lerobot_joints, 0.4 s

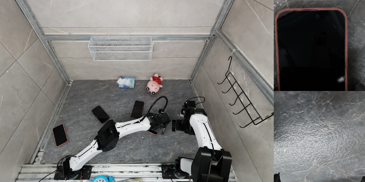R joints -9 73 53 -66 0 0, 206 -341 102, 6 -1 -100, -18 -98 0, 91. L joints -66 147 128 -53 -15 -37, 276 -194 15, 36 -16 -92, -44 -90 -2, 91. Camera -117 -57 888, 64 -1 -77, -1 -100 0
{"right_j1.pos": -9.0, "right_j2.pos": 72.7, "right_j3.pos": 52.7, "right_j4.pos": -66.4, "right_j5.pos": 0.3, "right_j6.pos": 0.5, "right_grip.pos": 100, "left_j1.pos": -65.8, "left_j2.pos": 146.7, "left_j3.pos": 128.4, "left_j4.pos": -53.4, "left_j5.pos": -15.0, "left_j6.pos": -36.5, "left_grip.pos": 100}

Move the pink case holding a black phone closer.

{"right_j1.pos": -9.0, "right_j2.pos": 72.7, "right_j3.pos": 52.7, "right_j4.pos": -66.4, "right_j5.pos": 0.3, "right_j6.pos": 0.5, "right_grip.pos": 100, "left_j1.pos": -65.2, "left_j2.pos": 146.9, "left_j3.pos": 128.4, "left_j4.pos": -51.8, "left_j5.pos": -15.0, "left_j6.pos": -35.4, "left_grip.pos": 100}
